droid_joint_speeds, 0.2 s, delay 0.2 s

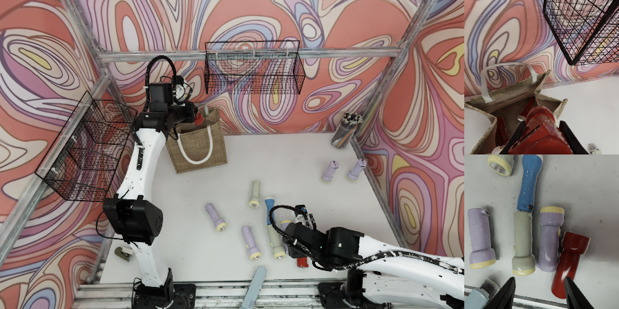R joints 66 61 43 -54 20 57, 144 -130 122, 44 13 -89, 11 -99 -9, 52. L joints -5 110 122 -42 12 -2, 542 224 360, 82 -27 -50, -23 -96 14, 37. Camera -94 65 882, 63 1 -78, -1 -100 -2

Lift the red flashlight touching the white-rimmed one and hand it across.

[0.12, -0.01, -0.12, -0.11, -0.07, 0.34, 0.46, -0.01, 0.07, 0.01, 0.15, -0.16, 0.03, 1.00]
